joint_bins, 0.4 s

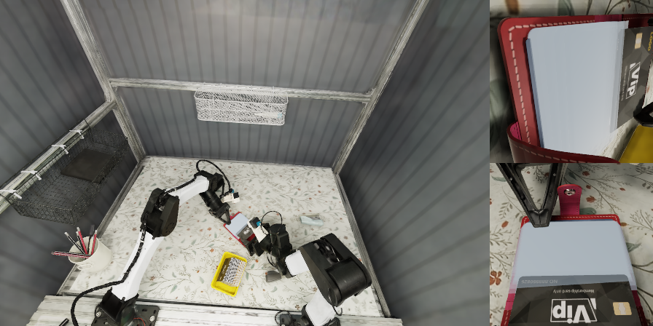R joints 25 97 19 47 -19 -12, 302 -100 28, 59 64 -50, 74 -67 1, 85. L joints -25 146 121 -76 46 21, 355 4 23, -44 -58 -68, -47 -50 73, 0. Camera -78 -69 843, 70 1 -71, 5 -100 3

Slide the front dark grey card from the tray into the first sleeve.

128 124 129 122 128 128 219 128 128 128 128 128 128 0
